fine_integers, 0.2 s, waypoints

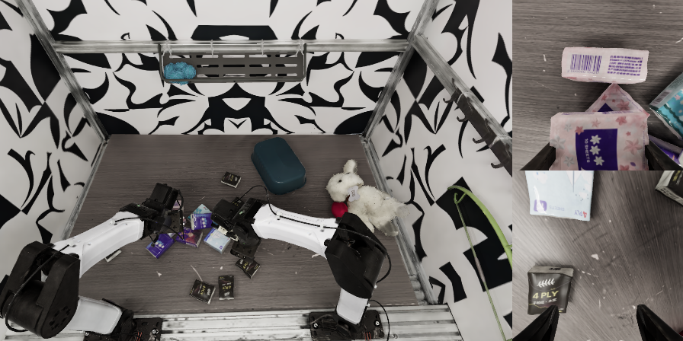R 222 -45 74, 21 -5 -98, 88 -43 21, 70. L 305 226 54, 43 10 -90, 9 -99 -6, 64. Camera -117 -31 879, 61 -4 -79, -4 -100 2
22216,-4468,7396,25162,15855,2250,6959,30510,22622,5434,-29806,-1061,-6803,6438

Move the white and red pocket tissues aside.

18839,-4259,6054,26549,14337,-662,6900,31635,21412,5865,-30270,-735,-7988,5830
